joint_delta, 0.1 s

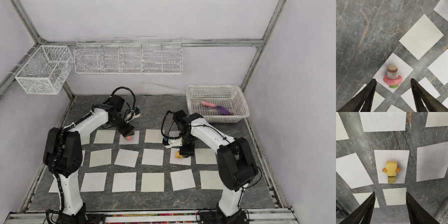R joints 26 104 78 -65 1 -58, 295 -161 78, -1 -1 -100, 99 -11 -1, 60. L joints -17 116 91 -47 11 31, 428 143 75, 22 -28 -93, -76 -64 1, 70. Camera -109 -56 883, 63 -2 -78, -2 -100 1

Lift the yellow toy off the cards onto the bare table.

R499509488519500499501 L501503486518499499499
